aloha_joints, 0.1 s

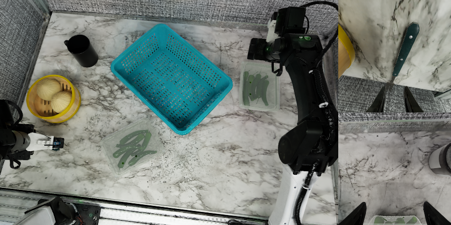R joints 2 145 136 -52 2 3, 606 -284 79, 49 -1 -87, -2 -100 0, 80. L joints 29 77 43 -42 -13 115, 206 463 60, 10 31 -94, -99 -7 -13, 27. Camera 148 -3 756, 28 3 -96, 11 -99 0
[0.500, 1.348, 0.758, -0.738, -0.228, 2.005, 0.29, 0.034, 2.529, 2.374, -0.908, 0.031, 0.056, 0.87]

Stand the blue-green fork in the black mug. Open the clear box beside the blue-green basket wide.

[0.496, 1.393, 0.764, -0.737, -0.229, 2.002, 0.28, 0.034, 2.529, 2.374, -0.908, 0.031, 0.056, 0.86]
